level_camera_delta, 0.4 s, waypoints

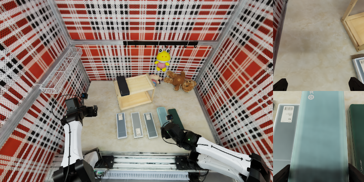R 219 780 306, -13 74 66, 98 0 19, 74. L -321 673 399, 1 72 69, 100 -1 -1, 86. Camera 882, 0 77 64, 100 0 0

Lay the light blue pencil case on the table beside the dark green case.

R513557495501504498459 L500500500500500500499
